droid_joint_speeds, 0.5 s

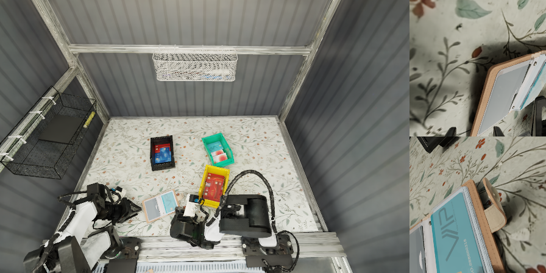R joints 84 112 35 37 43 78, 148 66 22, 73 49 -48, 7 -75 -65, 0. L joints 20 56 18 -50 39 -8, 137 242 40, 23 -58 -78, 37 -69 63, 30. Camera -131 -49 871, 64 -2 -77, -2 -100 0

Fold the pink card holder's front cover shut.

[0.00, 0.00, 0.00, 0.00, 0.00, 0.00, 1.00, 0.00, 0.02, -0.02, 0.04, -0.01, 0.01, 0.68]
